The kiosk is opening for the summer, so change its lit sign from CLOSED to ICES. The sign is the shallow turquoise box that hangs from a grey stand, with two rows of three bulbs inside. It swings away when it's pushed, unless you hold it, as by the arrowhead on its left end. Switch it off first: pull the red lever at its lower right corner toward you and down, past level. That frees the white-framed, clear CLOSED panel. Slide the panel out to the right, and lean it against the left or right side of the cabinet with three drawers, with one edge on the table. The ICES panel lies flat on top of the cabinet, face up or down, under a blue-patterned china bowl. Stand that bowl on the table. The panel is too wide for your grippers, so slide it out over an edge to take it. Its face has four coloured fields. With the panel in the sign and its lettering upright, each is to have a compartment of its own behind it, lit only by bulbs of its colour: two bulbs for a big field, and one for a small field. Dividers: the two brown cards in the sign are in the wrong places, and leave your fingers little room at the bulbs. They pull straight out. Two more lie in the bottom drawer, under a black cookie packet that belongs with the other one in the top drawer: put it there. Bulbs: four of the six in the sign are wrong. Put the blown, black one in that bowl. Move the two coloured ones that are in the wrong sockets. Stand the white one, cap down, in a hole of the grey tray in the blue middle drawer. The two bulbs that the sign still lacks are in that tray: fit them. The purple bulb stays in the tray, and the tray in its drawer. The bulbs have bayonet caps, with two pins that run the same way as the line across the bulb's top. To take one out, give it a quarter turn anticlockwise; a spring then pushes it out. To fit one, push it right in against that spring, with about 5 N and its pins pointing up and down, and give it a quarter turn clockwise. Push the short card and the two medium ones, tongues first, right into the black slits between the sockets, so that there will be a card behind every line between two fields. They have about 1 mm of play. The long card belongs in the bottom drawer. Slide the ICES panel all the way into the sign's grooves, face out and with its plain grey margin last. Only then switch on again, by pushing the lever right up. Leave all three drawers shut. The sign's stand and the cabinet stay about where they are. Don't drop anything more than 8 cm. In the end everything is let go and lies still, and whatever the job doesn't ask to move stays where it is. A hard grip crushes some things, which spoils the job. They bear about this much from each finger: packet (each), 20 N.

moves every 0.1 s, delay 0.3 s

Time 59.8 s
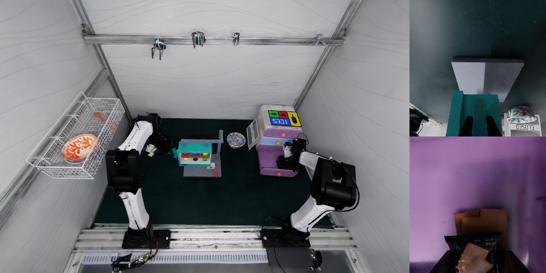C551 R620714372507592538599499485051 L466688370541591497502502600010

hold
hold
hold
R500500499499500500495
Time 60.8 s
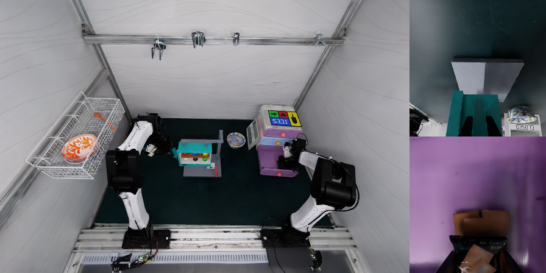C551 R620715371507592537599498485043 L466688370541591497502502600010

hold
hold
R500499502
R500499502
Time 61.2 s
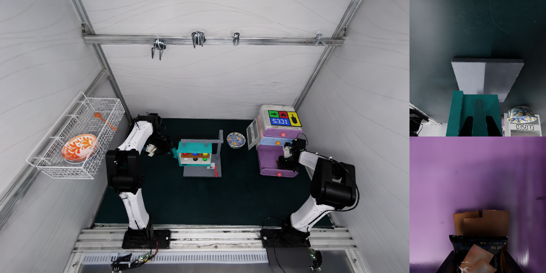C551 R620715371507593537599498485043 L466688370541591497502502600010

R500499502501500500495
R500499502501500500495
R500499502501500500495
R500499502
R500499502
R500499502
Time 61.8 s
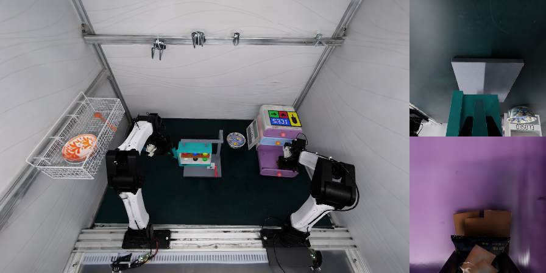C551 R620715371507593536599498485039 L466688370541591497502502600010

R500499501
R500499502
R500499501
hold
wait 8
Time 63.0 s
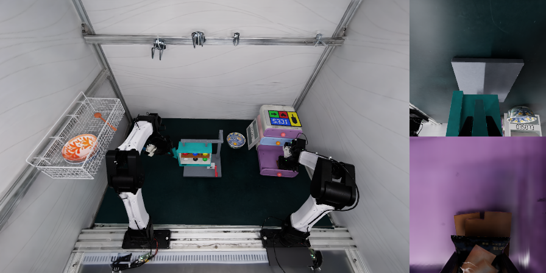C551 R620715371507593537599498485037 L466688370541591497502502600010

R500494499
R500487499
R500481498
R501474499
R501466500
R501464500
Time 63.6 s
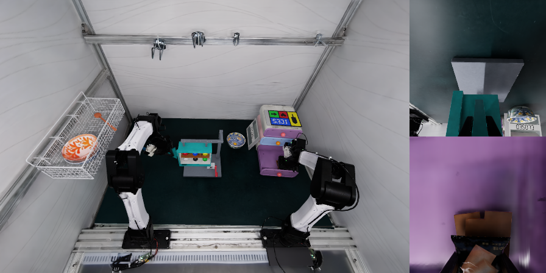C551 R620715371507593536599499485037 L466688370541591497502502600010

R499465497502499500500
R497468495501498500500
R495469493502497499500
R494469494502496498500
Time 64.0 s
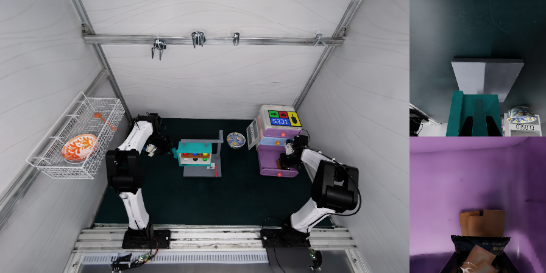C551 R620707372507592537599499485037 L466688370541591497502502600010

R486468491507490496500
R478466488511484494500
R473467484514480493500
R470470484515478492500
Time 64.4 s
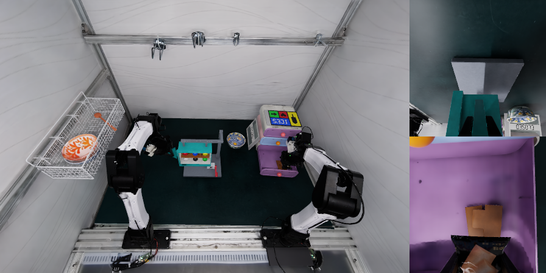C551 R618700370507592539599499487037 L466688370541591497502502600010

R471472487516478491500
R471473489517477491500
R471472489517477491500
R471472489518477491500
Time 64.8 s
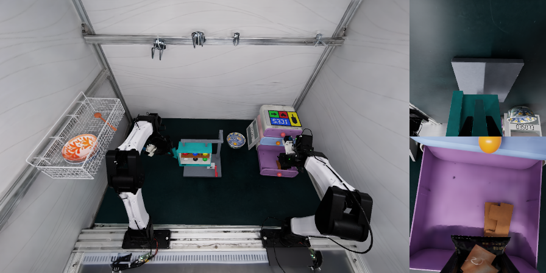C551 R609690365504585552600493504037 L466688370541591497502502600010

R470471490518477491500
R470472489518478491500
R470471489518478491500
R470472488518478491500
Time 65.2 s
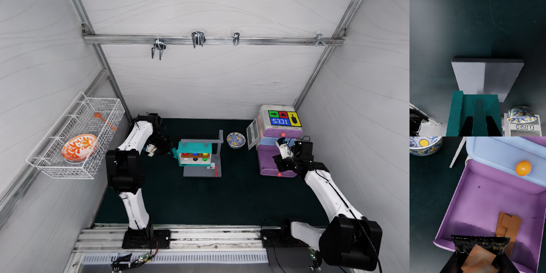C551 R599683361497576565596483524037 L466688370541591497502502600010

R471475490516479491500
R472478491515481492500
R474489497509487494500
R477499501505493496500
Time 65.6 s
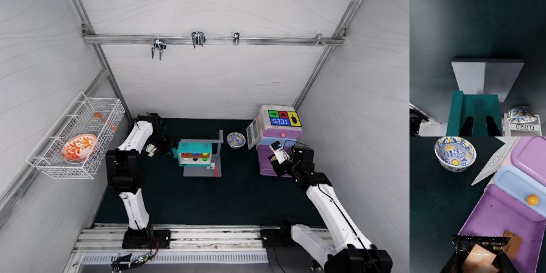C551 R589674356486564575586471541037 L466688370541591497502502600010

R482514510497503499500
R489527517490512502500
R493534523486518504500
R495535525485522505500
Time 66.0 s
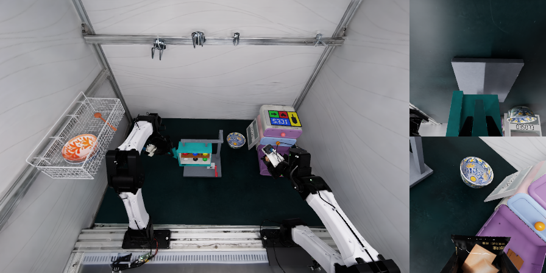C551 R579671354476559577577463552037 L466688370541591497502502600010

R499515521493518504500
R497505524496519505500
R495507527495520505500
R495507523496516504500
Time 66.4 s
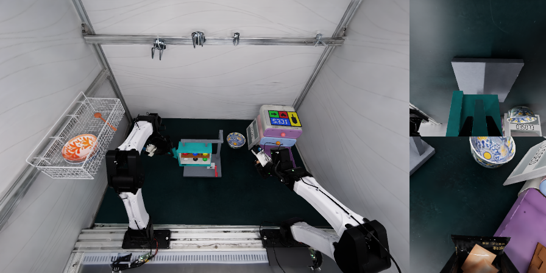C551 R574688358483575564583476550037 L466688370541591497502502600010

R495516522492517504500
R495518522491518505500
R495512521493515504500
R494519518490516504500
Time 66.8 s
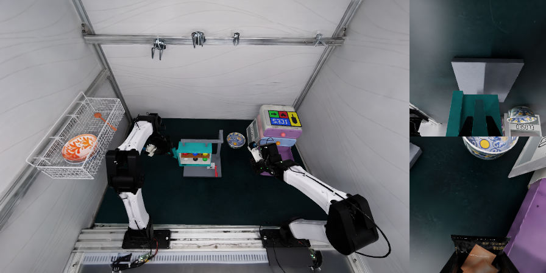C551 R572694363489581558590483540037 L466688370541591497502502600010

R493522517488517504500
R495516516491514503500
R496520512491513502500
R498519507491512502500
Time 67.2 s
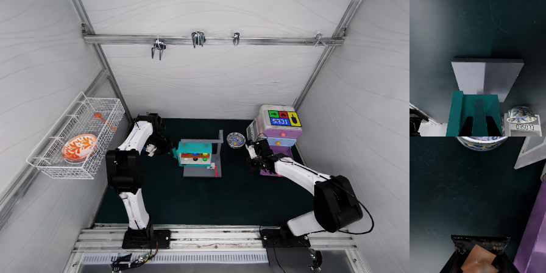C551 R569701368492586550596492528037 L466688370541591497502502600010

R497518510492511501500
R498519507494508501500
R500516502496505500500
R501513502498503500500
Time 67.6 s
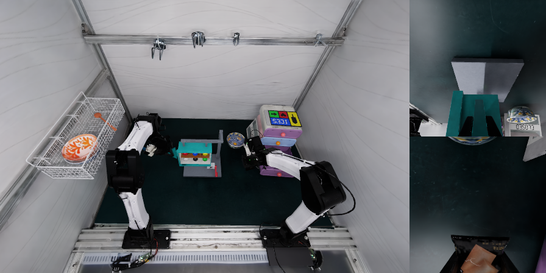C551 R566708373495591542598498517037 L466688370541591497502502600010

R500512503
R500512503
R501513501
R502514500
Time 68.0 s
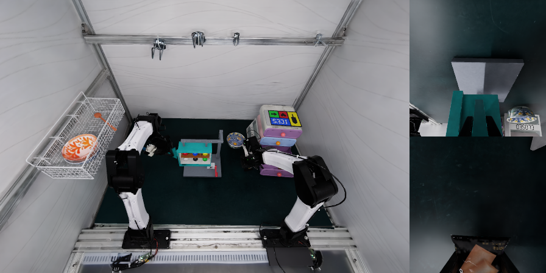C551 R566713373496592538599499513037 L466688370541591497502502600010

R503515498
R502514498
R503511498
R502508499
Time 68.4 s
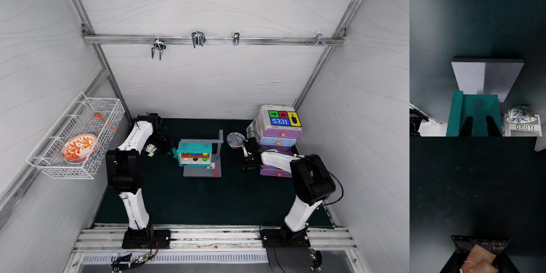C551 R566715374496592539599499512037 L466688370541591497502502600010

R502506498
R503506498
R503506497
R503506497
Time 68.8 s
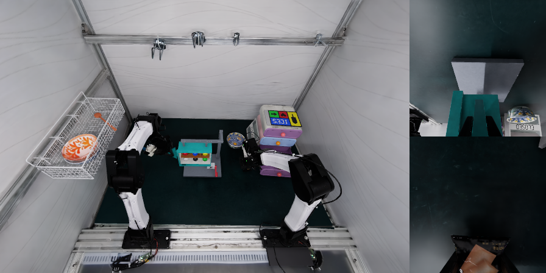C551 R566716375496592539599500512037 L466688370541591497502502600010

R503506497
R502505498
R501502499
hold
hold
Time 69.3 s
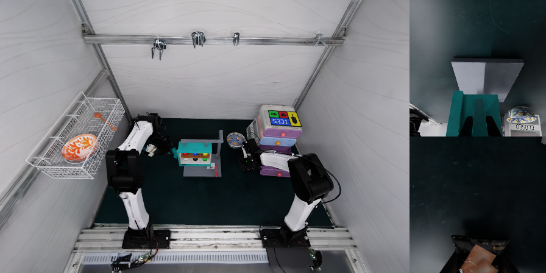C551 R566718374496592538599499512037 L466688370541591497502502600010

hold
R501499500500501500516
R501499500500501500516
R501499500500501499509
hold
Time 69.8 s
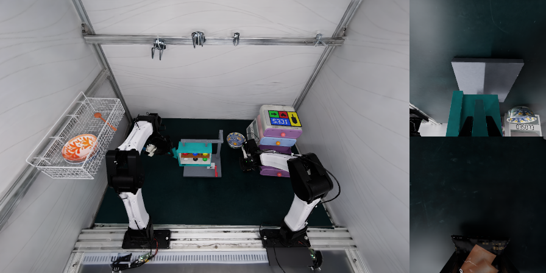C551 R566718374496593538599499512044 L466688370541591497502502600010

hold
hold
R500489499
R500480498
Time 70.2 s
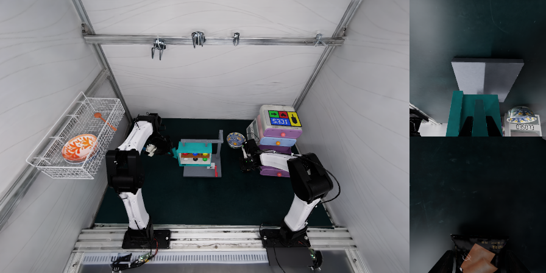C551 R566718374497593538599499511052 L466688370541591497502502600010

R500464493503498500500
R500448490509497501500
R501433481517494502500
R504432470521492502500
